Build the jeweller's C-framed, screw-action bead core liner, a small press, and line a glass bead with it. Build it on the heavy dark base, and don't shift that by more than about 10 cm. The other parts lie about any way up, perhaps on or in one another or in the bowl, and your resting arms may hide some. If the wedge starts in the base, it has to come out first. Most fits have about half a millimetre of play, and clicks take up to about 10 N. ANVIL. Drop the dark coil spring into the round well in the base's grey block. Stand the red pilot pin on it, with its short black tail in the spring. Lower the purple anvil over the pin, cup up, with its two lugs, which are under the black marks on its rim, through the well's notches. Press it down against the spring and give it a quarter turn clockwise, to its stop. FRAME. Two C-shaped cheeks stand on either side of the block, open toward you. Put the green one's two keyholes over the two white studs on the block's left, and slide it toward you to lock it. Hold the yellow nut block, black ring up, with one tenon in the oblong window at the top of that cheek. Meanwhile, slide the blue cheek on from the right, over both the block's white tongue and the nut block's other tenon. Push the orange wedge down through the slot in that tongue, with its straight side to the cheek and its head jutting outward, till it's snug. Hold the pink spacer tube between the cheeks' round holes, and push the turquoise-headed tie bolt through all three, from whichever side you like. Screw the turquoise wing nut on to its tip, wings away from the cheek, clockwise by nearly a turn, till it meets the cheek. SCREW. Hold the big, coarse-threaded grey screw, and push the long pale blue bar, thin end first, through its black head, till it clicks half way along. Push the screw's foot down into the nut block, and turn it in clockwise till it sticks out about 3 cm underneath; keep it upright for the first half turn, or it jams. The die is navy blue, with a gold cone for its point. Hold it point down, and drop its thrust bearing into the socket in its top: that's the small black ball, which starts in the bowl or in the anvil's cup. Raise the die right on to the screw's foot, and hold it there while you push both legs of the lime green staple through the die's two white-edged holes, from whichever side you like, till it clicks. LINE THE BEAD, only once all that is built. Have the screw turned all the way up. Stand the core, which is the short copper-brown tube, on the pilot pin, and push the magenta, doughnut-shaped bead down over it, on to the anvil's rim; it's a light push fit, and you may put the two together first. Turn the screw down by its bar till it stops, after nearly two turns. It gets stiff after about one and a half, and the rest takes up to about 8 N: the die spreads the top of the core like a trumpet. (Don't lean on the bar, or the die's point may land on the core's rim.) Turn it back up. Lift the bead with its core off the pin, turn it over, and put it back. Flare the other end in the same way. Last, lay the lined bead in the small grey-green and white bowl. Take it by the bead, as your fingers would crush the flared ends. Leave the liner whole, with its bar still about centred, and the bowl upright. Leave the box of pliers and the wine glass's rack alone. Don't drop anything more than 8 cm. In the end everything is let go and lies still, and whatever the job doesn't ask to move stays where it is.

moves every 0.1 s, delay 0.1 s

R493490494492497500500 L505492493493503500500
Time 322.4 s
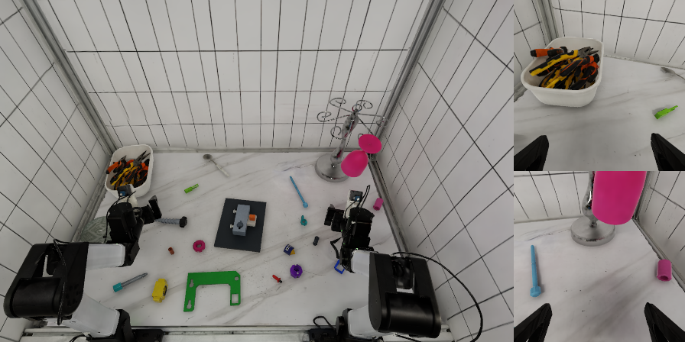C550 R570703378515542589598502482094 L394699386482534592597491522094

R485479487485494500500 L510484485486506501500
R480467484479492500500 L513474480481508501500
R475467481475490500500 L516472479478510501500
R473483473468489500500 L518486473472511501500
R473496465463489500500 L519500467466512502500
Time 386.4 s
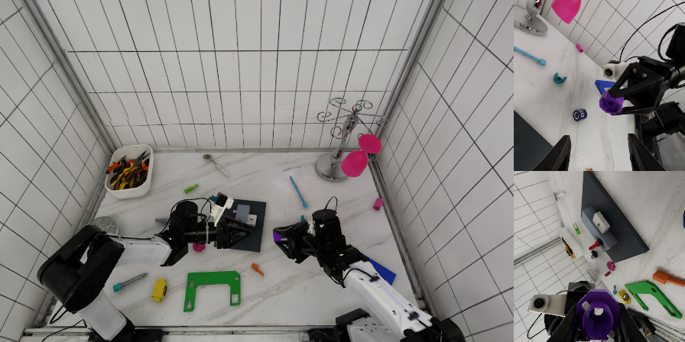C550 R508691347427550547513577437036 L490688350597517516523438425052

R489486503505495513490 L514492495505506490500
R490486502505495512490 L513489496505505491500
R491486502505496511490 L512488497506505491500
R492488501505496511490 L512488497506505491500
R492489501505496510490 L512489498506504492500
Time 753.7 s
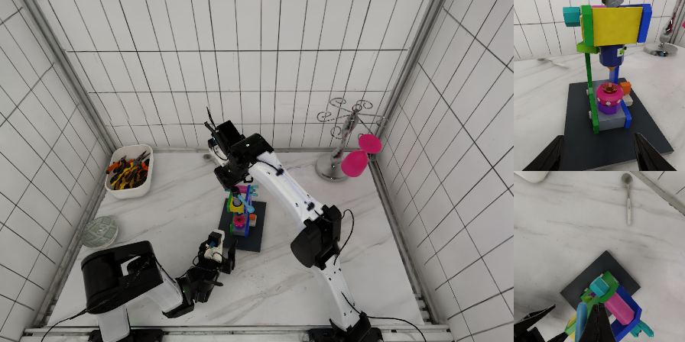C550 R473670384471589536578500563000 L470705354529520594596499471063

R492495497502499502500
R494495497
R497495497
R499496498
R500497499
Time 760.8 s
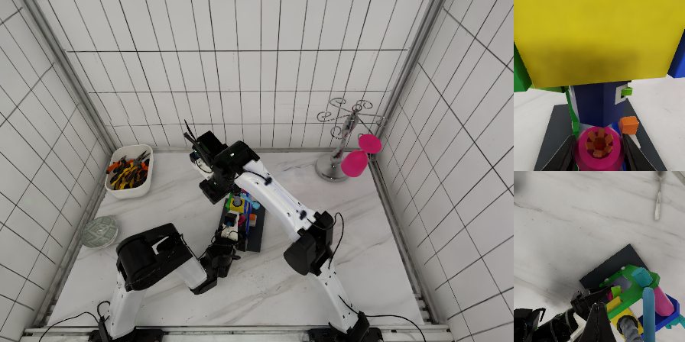C550 R464670371471591529570500571000 L480708372526515595597498474041

L500499499500501500460
L500499499500500500460
L500495499
L500492499
L500488499
L500485499
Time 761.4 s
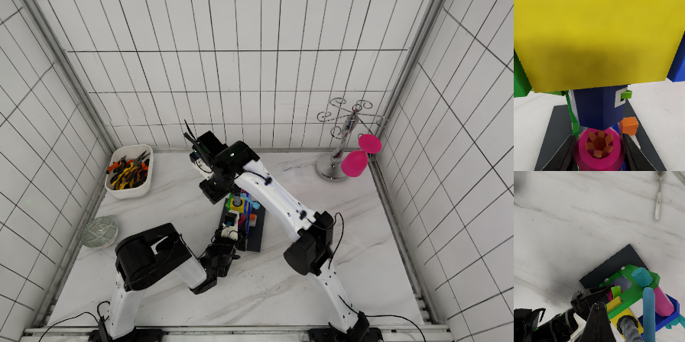C550 R464670371471591529570500571000 L480707373526515595596498474041

L499486499
L499487499
L499493499
L499497499
hold
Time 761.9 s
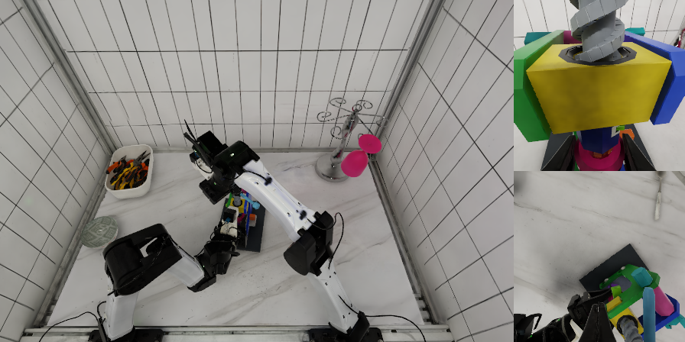C550 R464670370471591529570500571000 L480702373526514595596497474041

hold
hold
L499498499
L499498499
L500498499
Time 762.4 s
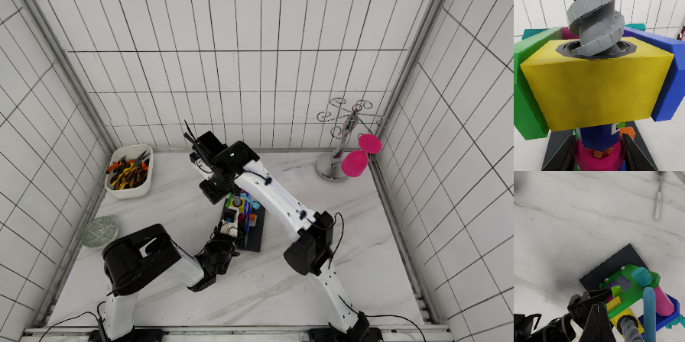C550 R464670370471591529570500571000 L480702373526515595596498474041

hold
hold
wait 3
L500501498
L499502497
L498502493
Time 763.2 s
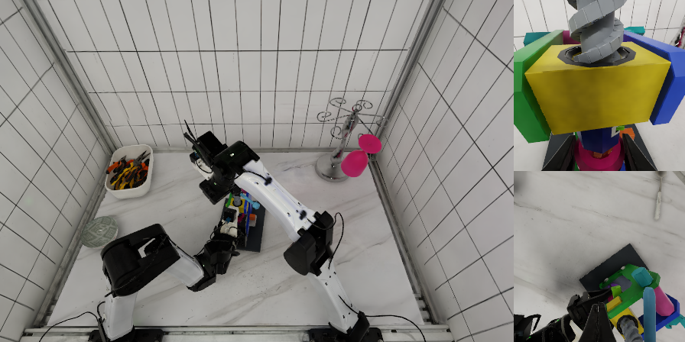C550 R464670370471591529570500571000 L480702373526515595596498474041

L498501490
L495499477
L491496467
L491496474501498498490
L484497478499494495490
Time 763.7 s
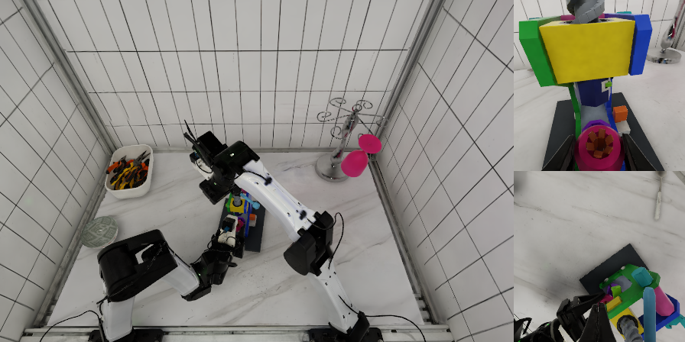C550 R464670370471591529570500571000 L479704364529518594596501471041

L476500479496491492490
L471504477494490493490
L467511479490487492490
L463517482486485491490
L467519488487486493490
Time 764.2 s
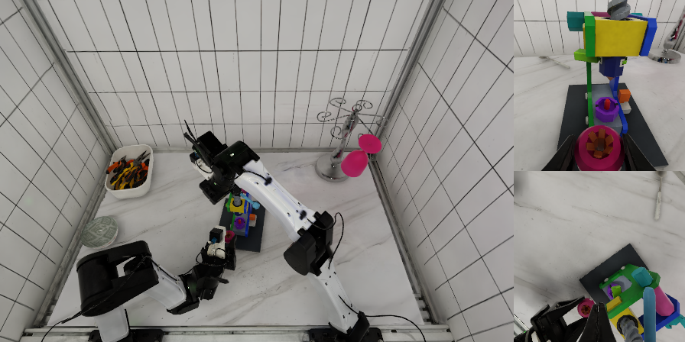C550 R464670370471591529570500571000 L471704355524522595597491477041

L468521489485485494490
L470524488482484494490
L471523488480483493490
L472521489479482493490
L476520491478481493490
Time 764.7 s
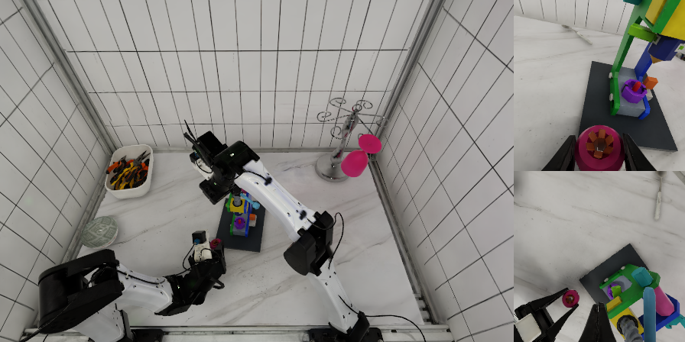C550 R464670370471591529570500571000 L461708350513538592597476496042

L478519491477481493490
L480519490476482493490
L479518490476482493490
L481517490476482493490
L482515490476482493490
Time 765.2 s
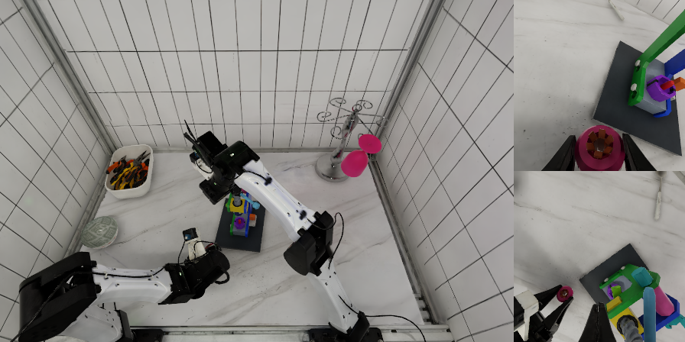C550 R464670370471591529570500571000 L456712348502559581591465523042

L485512490476482493490
L486511490476482493490
L487511490476483493490
L487512489475483493490
L487513488475484493490
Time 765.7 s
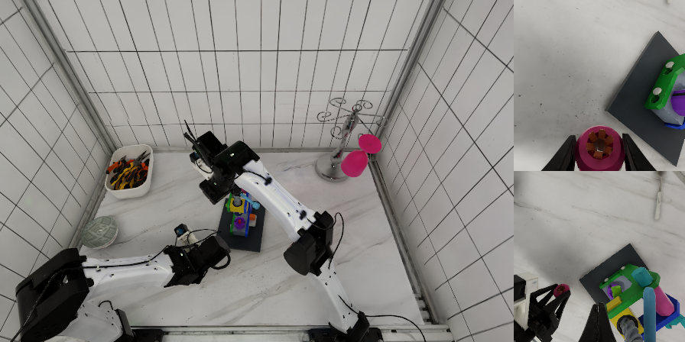C550 R464670370471591529570500571000 L453713346498578563578462550041

L489513488474484493490
L490513488474484493490
L491512488474484493490
L492512487474484493490
L492511486474485493490
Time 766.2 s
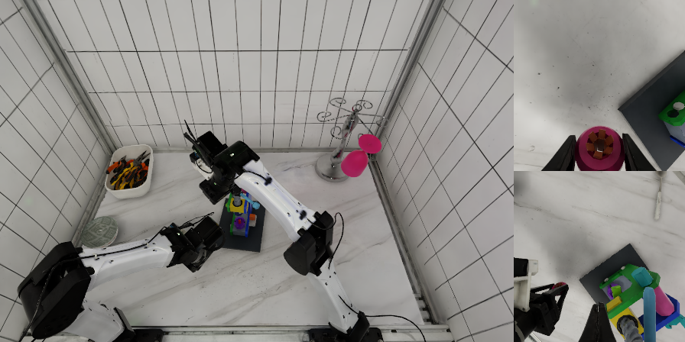C550 R464670370471591529570500571000 L451715345500592540560468573041

L493510485474485493490
L493510485474485492490
L493509485474484492490
L494509485473484492490
L495512485476486493490
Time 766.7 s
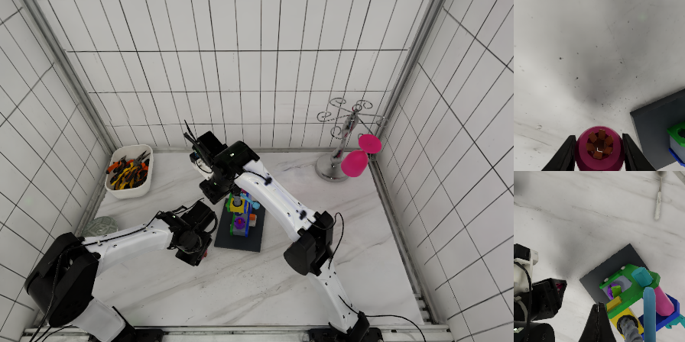C550 R464670370471591529570500571000 L449717344508598516541482590041

L496514486479489495490
L497514486482492496490
L497514488486494498490
L498512490490496500490
L498513492492498501490
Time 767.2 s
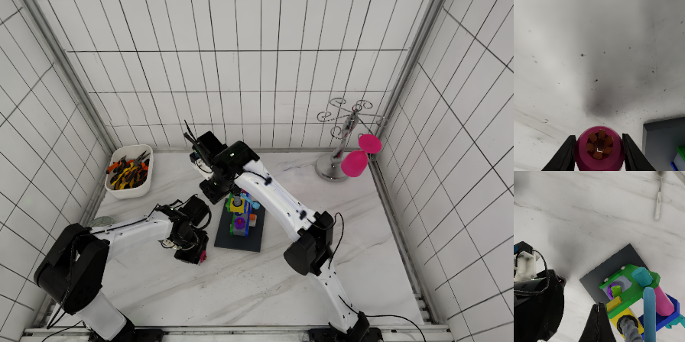C550 R464670370471591529570500571000 L448720342515599501529494595041

L497513493493498502490
L496512492494498503490
L495510492494498503490
L494509491494498503490
L494509491494499503490
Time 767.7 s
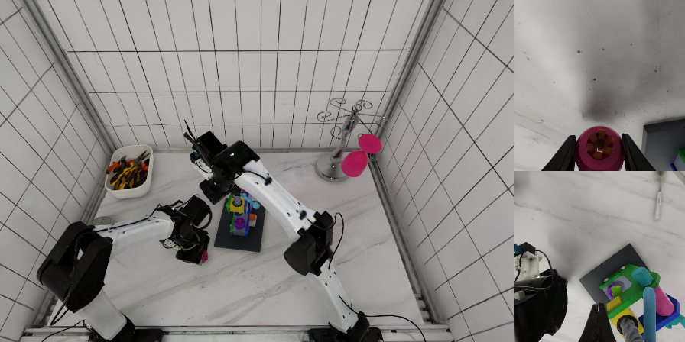C550 R464670370471591529570500571000 L449721343517599501528495596041

L494509490493499503490
L494509491494499503490
L494506492495499503490
L496502495497499502490
L497500497
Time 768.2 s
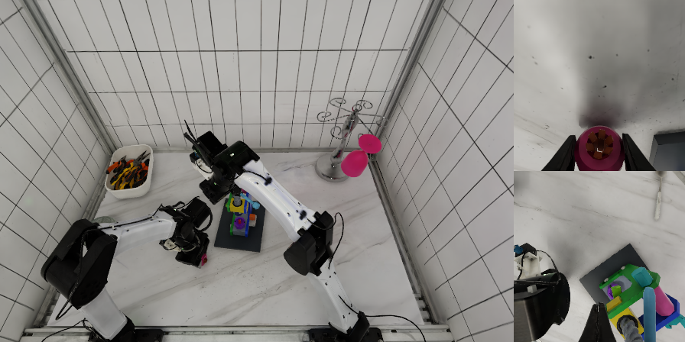C550 R464670370471591529570500571000 L448723341514599496528499596041

L498500499
hold
hold
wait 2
L501500501500500500527
L501500501500500500527
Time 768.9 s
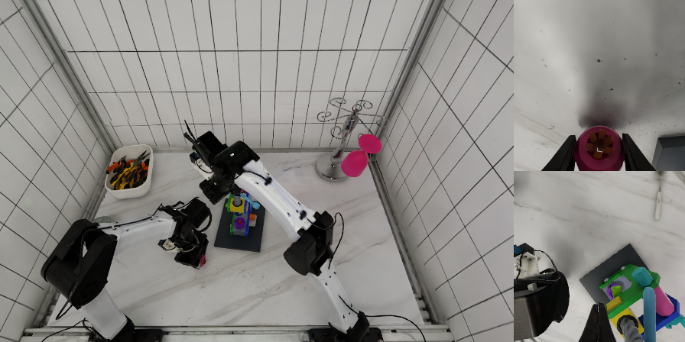C550 R464670370471591529570500571000 L448723340514599495527501596042

L501500501500500500524
hold
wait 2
L501499501504523498500
L501499501508545497500
L501499501511563497500
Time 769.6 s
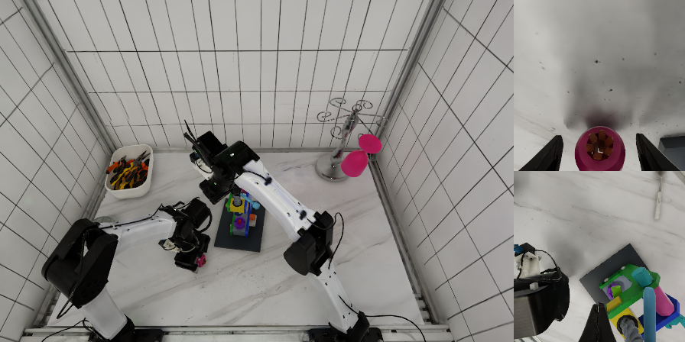C550 R464670370471591529570500571000 L448724340513599495535500594067

L501499501512573496500
L501499501513578496500
L501499501513580496500
L501499501514582496500
L501499502514582496500
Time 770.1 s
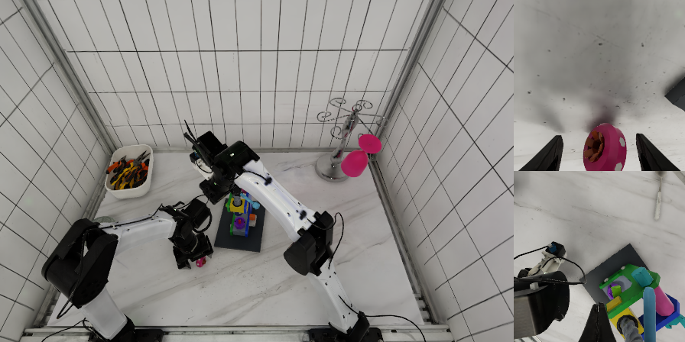C550 R464670370471591529570500571000 L448724340514599495593489535067

L501499502514583495500
L501499502514583495500
L502499503514583495500
L502499503514583495500
L502499503515583495500
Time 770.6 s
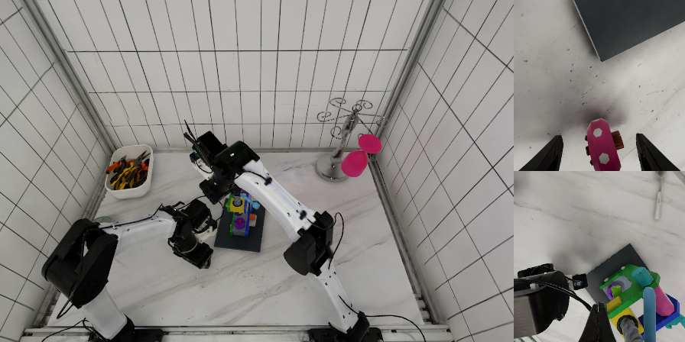C550 R464670370471591529570500571000 L448724339514599494580485442067

L502498504515583495500
L502498504515583495500
L502498504515583495500
L503499504512561502500
L504499503510539509500
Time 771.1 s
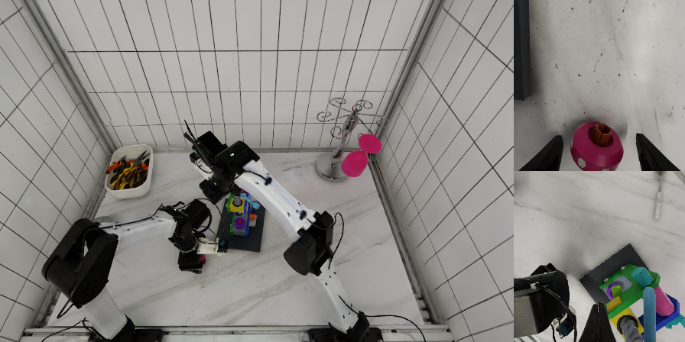C550 R464670370471591529570500571000 L448724339514599493499493400067

L504499504509521515496
L504498503508511518500
L501498504508505519494
L498498503508502520500
L496498503507500515500
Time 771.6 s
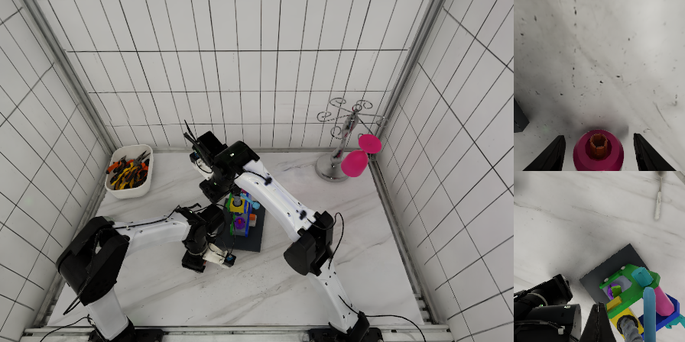C550 R464670370471591529570500571000 L450724339495600499473498404061

L495498503505499509500
L495498503503499505500
L498498503503499502500
L500498503
L501498503
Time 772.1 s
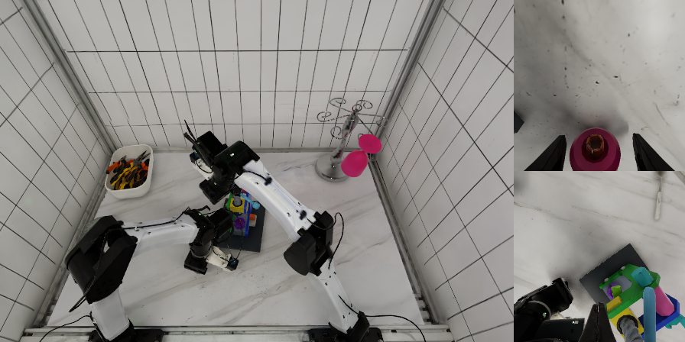C550 R464670370471591529570500571000 L449724339486599502473499404060

L501498503
L502499502
L502499502
L502499502
L502499502
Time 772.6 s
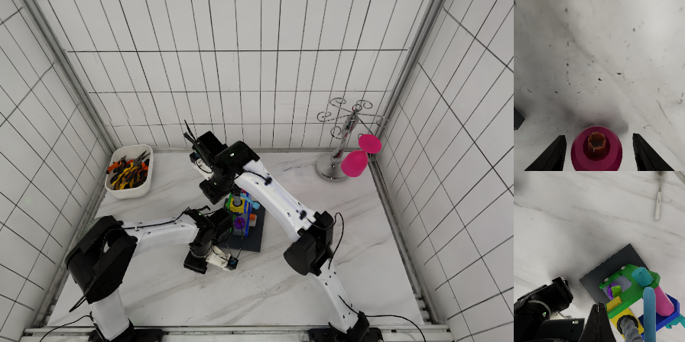C550 R464670370471591529570500571000 L449724339485599504474499404060

L502499502
L502499502
L502499501
hold
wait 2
L501499501500500500489
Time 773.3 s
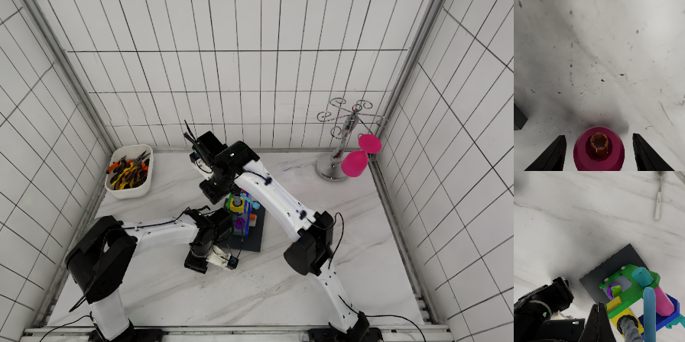C550 R464670370471591529570500571000 L449724340485599504474500404060

L501498501500500500489
L501499501500500500460
L499500499499500500460
L498501498499500501460
L498501498499500501460
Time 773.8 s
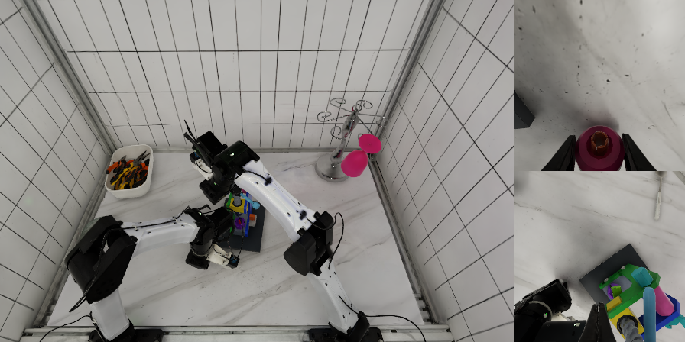C550 R464670370471591529570500571000 L450723340486599505474501404042

L499501498499500501460
L499488499500498498490
L500475499502496495490
L502474500505492490490
L504477501508488485490
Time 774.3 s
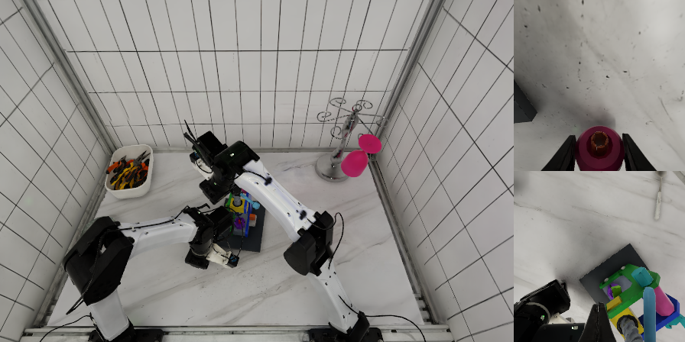C550 R464670370471591529570500571000 L450720341488599506475503403042

L504488500508485482490
L504498499507484481490
L507501501508484479490
L511499504510483478490
L513497507511483476490
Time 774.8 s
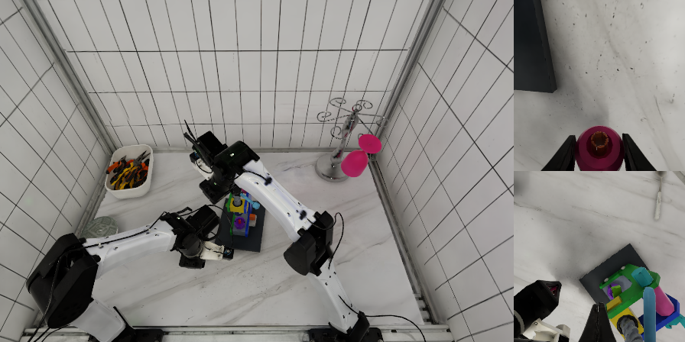C550 R464670370471591529570500571000 L449716340504599516493517402042

L514496509512483476490
L514496510512483476490
L515495511513483475490
L515494512513483475490
L515492512513483475490
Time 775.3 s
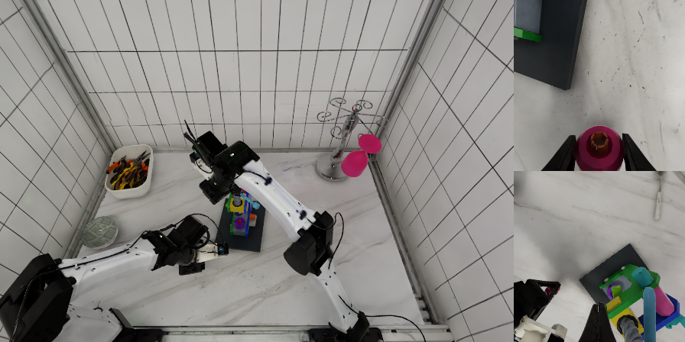C550 R464670370471591529570500571000 L451716340521592532518528406041

L516490513514483474490
L516489514515483474490
L516487515515483474490
L517485515516483474490
L517482517517482474490
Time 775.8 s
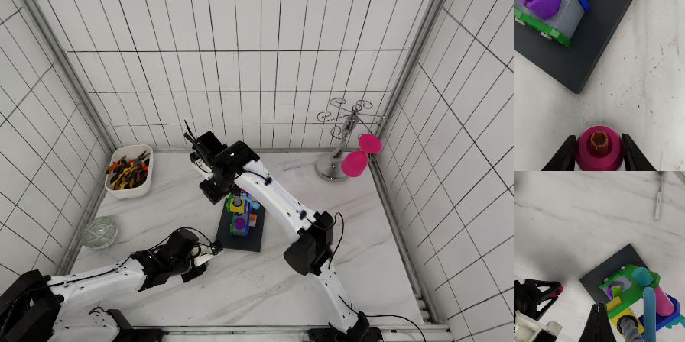C550 R464670370471591529570500571000 L453717341535581548544531416042

L516481517517482474490
L515479519517481474490
L515478519517481473490
L515479519517480473490
L514478518517480473490
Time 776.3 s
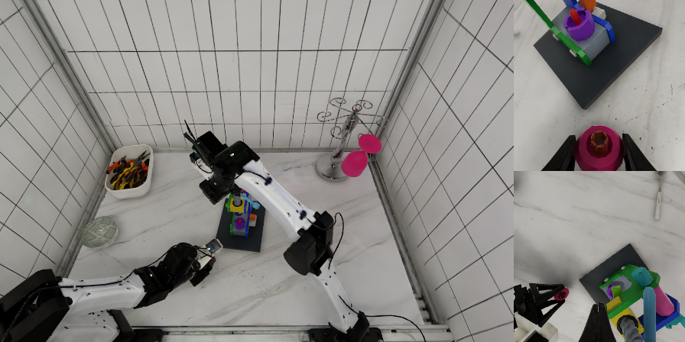C550 R464670370471591529570500571000 L457716343541564565566529430042

L515474519518479472490
L516470520518479471490
L519468522518479471490
L520466523518478470490
L527461526518478470490
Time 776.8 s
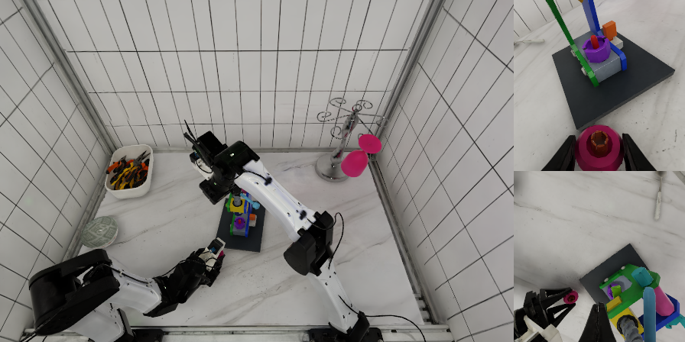C550 R464670370471591529570500571000 L464716346538546580583522448042

L531457528518479470490
L524459524516483474490
L514468521512486479490
L507476518509488484490
L508481517508490487490
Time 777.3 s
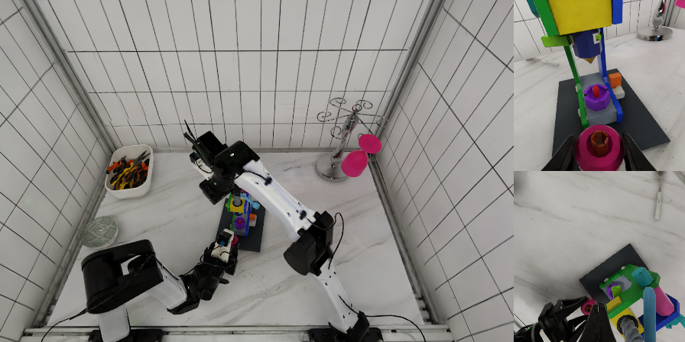C550 R464670370471591529570500571000 L475708355531525592594507466042

L507484515507492489490
L504488510505494491490
L501490509504496493490
L500491509504497494490
L501492510503497495490
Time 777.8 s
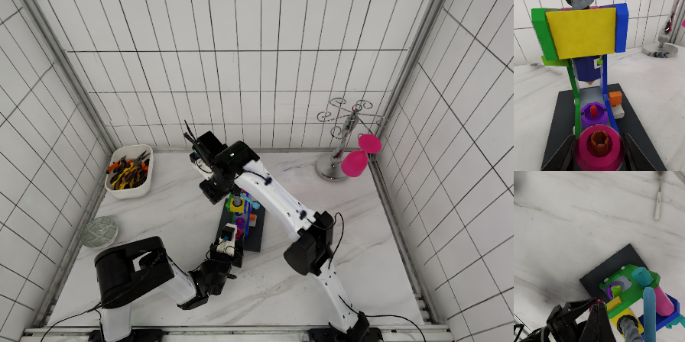C550 R464670370471591529570500571000 L478705359528519594596502471042

L501493511503498495490
L500493513503498496490
L499496509502499497490
L500497505502500497490
L501496502502500497490
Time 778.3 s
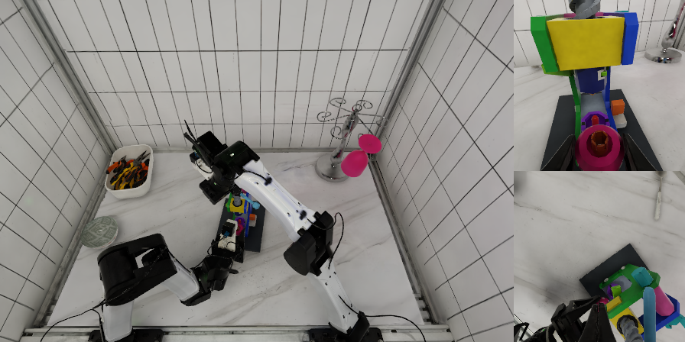C550 R464670370471591529570500571000 L479704362526518595596500474042

L501496502502500497490
L501496502502500497490
L501496502502500497490
L500496502502500498490
L500496502
L500496502
hold
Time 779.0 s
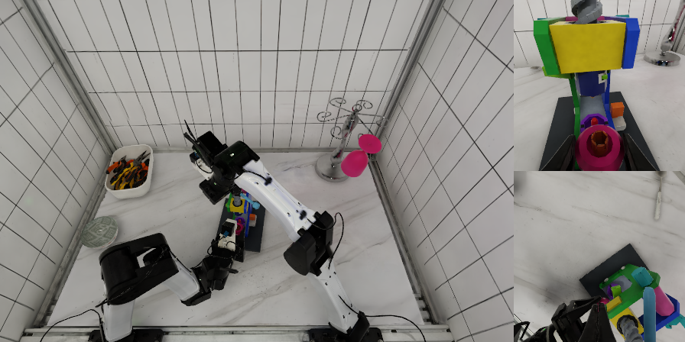C550 R464670370471591529570500571000 L479704362526516595596498474042

hold
hold
hold
hold
L500500506
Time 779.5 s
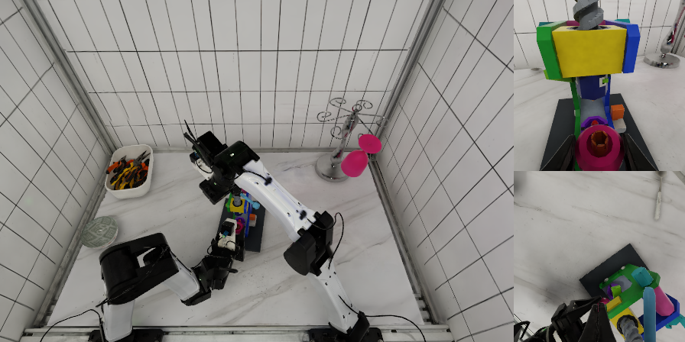C550 R464670370471591529570500571000 L479703363526515595596498474042

L501499512499500499490
L501499516
L502502516
L503505514
L504507512498502503490
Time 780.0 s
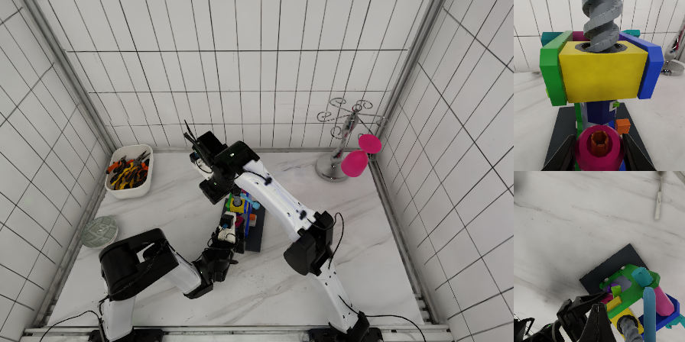C550 R464670370471591529570500571000 L479701368525513596597496475042

L504506510498502503490
L503506507499501503490
L502506504
L502507502
L501507501
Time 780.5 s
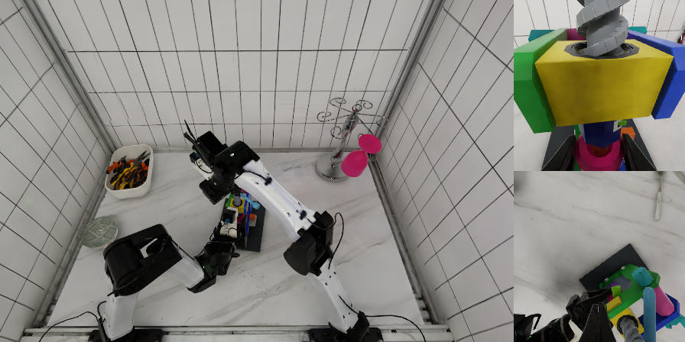C550 R464670370471591529570500571000 L480702372525514596597497475042

L501506501
L500507500
L500507500
L501506500
L501506500
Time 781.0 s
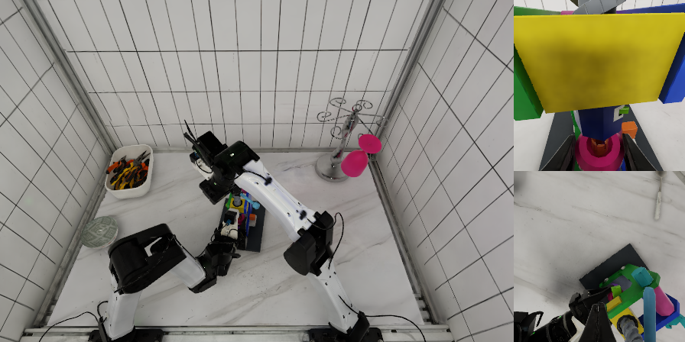C550 R464670370471591529570500571000 L480705372525516595597499475042

L501505500
L500505500
L500505499500501499490
L499506499499501500490
L499506499
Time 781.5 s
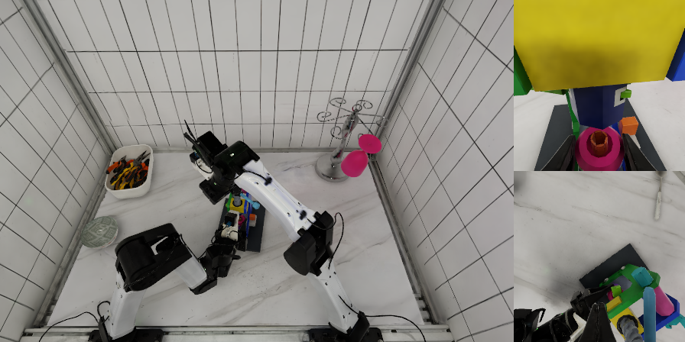C550 R464670370471591529570500571000 L480707372526515595597498474042

L499506499
L499506498
L499506498
L499506498
L499506498
L499506498
L499506499
L499506498
L499505499
L499505499
L498505499
L499504499
L499504499
L498504499
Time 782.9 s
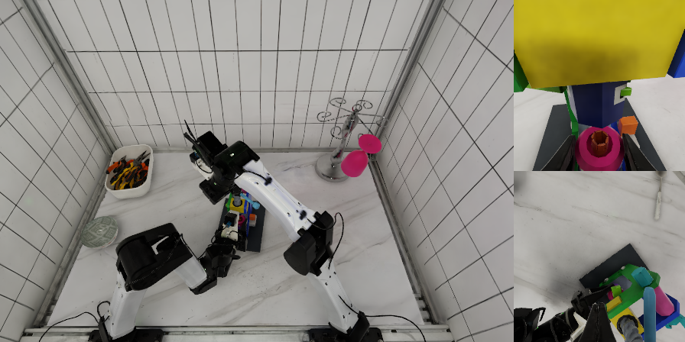C550 R464670370471591529570500571000 L480708372527515595596498473042

L498504499
L499504499
L499504499
L499504499
L499503499
L499504499
L499503499
L499503499
L499503499
L499503499
L500500499499500501523
L500497500500500500523
L501497500500500499521
L505484503504500495500
L503477492506500493500
L499476479506500493500
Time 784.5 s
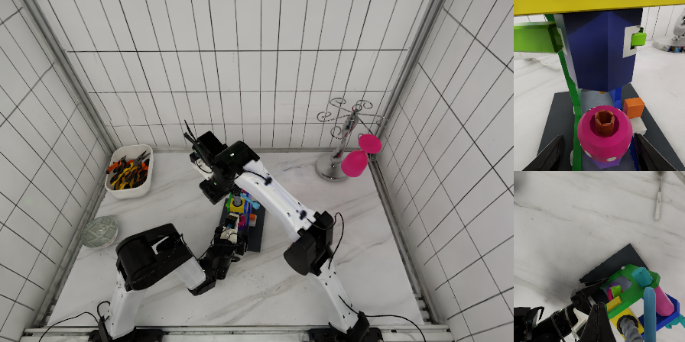C550 R464670370471591529570500571000 L478713371526522594596502473063

R500500504501500501500 L492475471505500494500
R500499508502501501500 L492473471505500494500
R500499510502501502500 L493468479506499492500
R499498510502501502500 L495462488507498489500
R499498510503501503500 L497462493507498489500
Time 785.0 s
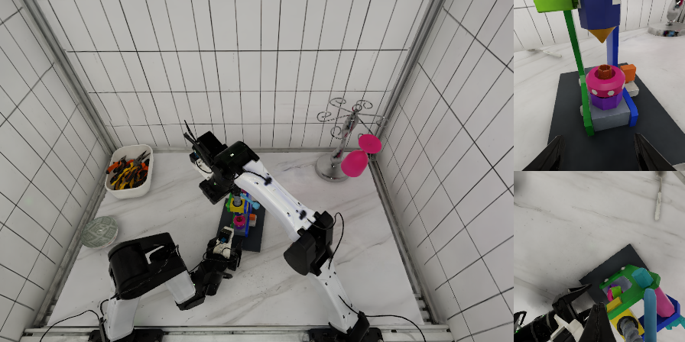C550 R464670371471591529570500571000 L473715359528527592595505470063

R500498511503501502500 L498464495507498489500
R500498511503501502500 L500466497507498490500
R501495510503501502500 L500468497507498490500
R501495510503501502500 L501467498507498490500
R501495510502501502500 L501467498507498489500
